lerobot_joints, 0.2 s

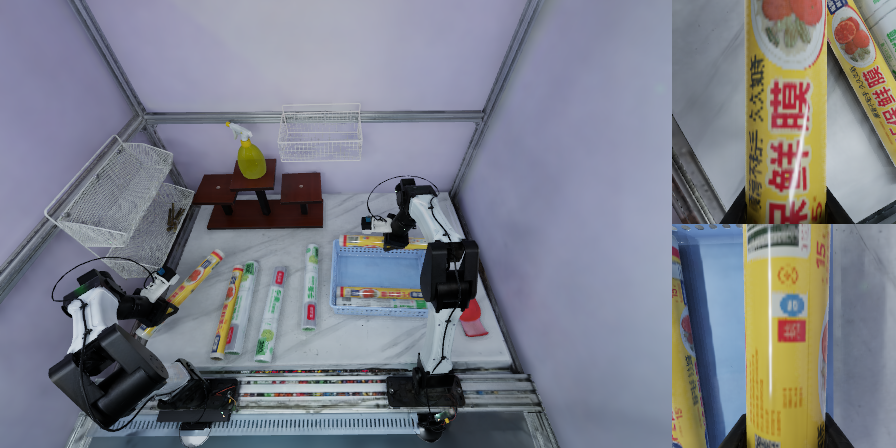R joints 3 115 102 -71 -16 -81, 406 -234 134, 7 28 -96, 99 -11 4, 38. L joints 46 73 51 -61 25 73, 203 412 116, 36 -22 -91, -49 -87 2, 38. Camera -119 -71 884, 63 0 -78, -1 -100 -1
{"right_j1.pos": 2.9, "right_j2.pos": 115.1, "right_j3.pos": 101.9, "right_j4.pos": -70.7, "right_j5.pos": -16.0, "right_j6.pos": -80.6, "right_grip.pos": 43, "left_j1.pos": 46.3, "left_j2.pos": 73.0, "left_j3.pos": 51.0, "left_j4.pos": -61.2, "left_j5.pos": 24.6, "left_j6.pos": 73.0, "left_grip.pos": 43}

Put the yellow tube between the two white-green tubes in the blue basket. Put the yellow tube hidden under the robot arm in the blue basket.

{"right_j1.pos": 3.0, "right_j2.pos": 117.4, "right_j3.pos": 99.8, "right_j4.pos": -69.9, "right_j5.pos": -19.3, "right_j6.pos": -83.7, "right_grip.pos": 0, "left_j1.pos": 36.8, "left_j2.pos": 68.8, "left_j3.pos": 48.5, "left_j4.pos": -60.4, "left_j5.pos": 24.5, "left_j6.pos": 67.5, "left_grip.pos": 0}
